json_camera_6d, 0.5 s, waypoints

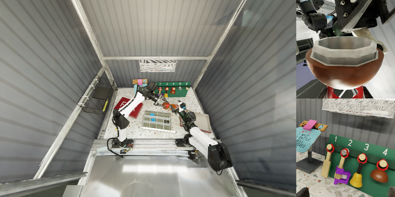R 259 47 793, -42 -78 46, 90 -43 10, 90. L 147 52 670, 85 52 6, 52 -85 8, 40. Camera 897, -2 -61 -79
{"right": {"position": [0.259, 0.047, 0.793], "rotation": [-0.123, -0.455, -0.882, 0.898, -0.430, 0.097], "gripper": 0.090}, "left": {"position": [0.147, 0.052, 0.670], "rotation": [-0.094, 0.037, 0.995, 0.516, -0.853, 0.080], "gripper": 0.040}}

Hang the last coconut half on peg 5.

{"right": {"position": [0.231, 0.081, 0.751], "rotation": [-0.144, -0.323, -0.935, 0.733, -0.670, 0.119], "gripper": 0.090}, "left": {"position": [0.147, 0.052, 0.670], "rotation": [-0.093, 0.038, 0.995, 0.516, -0.853, 0.081], "gripper": 0.000}}
